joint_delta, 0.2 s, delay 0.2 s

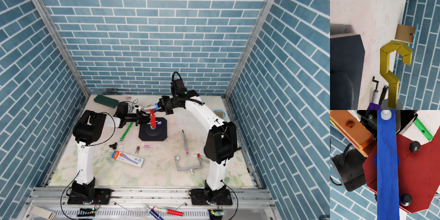R joints 23 107 99 -45 -42 97, 386 -17 242, 15 79 -60, -81 -24 -53, 13. L joints -14 129 72 28 59 -71, 456 36 75, 21 -94 -25, 17 -22 96, 36. Camera -151 -63 861, 65 -1 -76, 0 -100 1

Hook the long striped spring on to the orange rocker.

R500500500500500500487 L493509512526473495501
